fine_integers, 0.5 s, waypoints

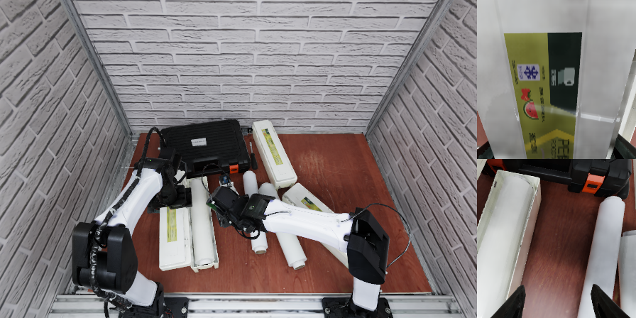R 278 79 140, 59 19 -79, 37 -93 6, 68. L 283 272 126, 8 1 -100, 19 -98 0, 87. Camera -111 63 885, 62 -1 -78, 0 -100 1
27794,7852,14014,-28470,-5800,-9922,6836,28348,27164,12608,-31216,-2933,-1204,8741

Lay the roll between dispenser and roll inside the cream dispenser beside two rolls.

26980,1404,14965,-27398,-8197,-8528,9682,29022,25255,12501,-31066,-2903,-1297,7594
